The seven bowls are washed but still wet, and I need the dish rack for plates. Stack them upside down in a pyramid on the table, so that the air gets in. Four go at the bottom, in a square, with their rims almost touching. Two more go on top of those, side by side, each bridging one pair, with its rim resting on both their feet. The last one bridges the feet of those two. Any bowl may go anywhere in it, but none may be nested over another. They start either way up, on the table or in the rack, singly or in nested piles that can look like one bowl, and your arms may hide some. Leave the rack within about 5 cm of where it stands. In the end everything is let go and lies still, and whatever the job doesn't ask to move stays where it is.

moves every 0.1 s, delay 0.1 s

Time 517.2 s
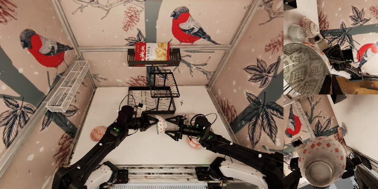C549 R535664335405515526504592462088 L519647334594525525526404497003

R498490505503501502500
R498491505503501502500
R498491505503501502500
R498494504
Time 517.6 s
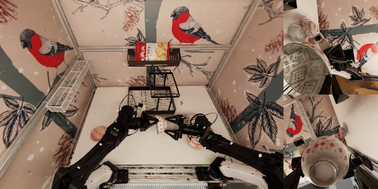C549 R534662336405514527503593463088 L519647334594525525526404497003

R499496502
hold
hold
hold
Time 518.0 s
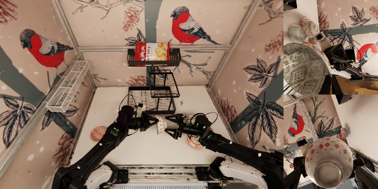C549 R534661337405513527502593465088 L519647334594525525526404497003

hold
R500500500500500500460
R500500500500500500460
R500500500500500500460
R500499499500500500460
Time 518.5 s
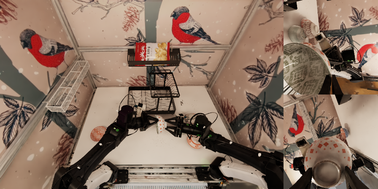C549 R534662337405513528502593464048 L519647334593525526527404497003

R500500499500499500460
R500500499500499500460
R500500499500499500460
hold
